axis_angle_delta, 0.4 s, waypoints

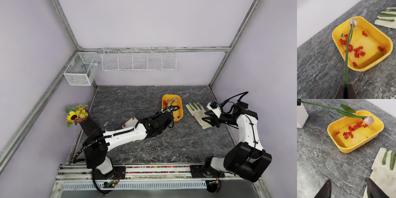R 274 -307 202, 49 65 -58, 79 -61 -1, 49. L 296 -43 191, 79 -29 -54, -52 -78 -34, 3. Camera -124 60 877, 63 -1 -78, -2 -100 0

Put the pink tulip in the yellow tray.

right position: 0.0 0.0 0.0; gripper: 4.9
left position: 0.7 -1.5 0.1; rotation: -0.83 -0.56 0.09 8.0; gripper: 0.0
